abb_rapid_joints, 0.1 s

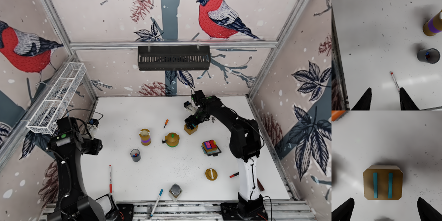R joints 21 126 109 -59 -3 -16, 448 -123 78, 19 15 -97, 60 -80 0, 90. L joints 27 67 65 -66 15 33, 243 374 192, 42 -7 -91, -17 -98 0, 40. Camera -119 49 883, 64 0 -77, -1 -100 -1
T_ROB_R: MoveAbsJ [21.0,125.8,108.6,-58.5,-3.0,-15.8], vmax, fine, tool0;
T_ROB_R: g_MoveTo 90.2;
T_ROB_L: MoveAbsJ [27.1,67.3,65.4,-66.5,15.2,33.5], vmax, fine, tool0;
T_ROB_L: g_MoveTo 39.7;

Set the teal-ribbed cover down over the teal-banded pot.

T_ROB_R: MoveAbsJ [21.3,126.7,107.3,-55.5,-3.1,-15.0], vmax, fine, tool0;
T_ROB_R: g_MoveTo 90.8;
T_ROB_L: g_MoveTo 40.3;
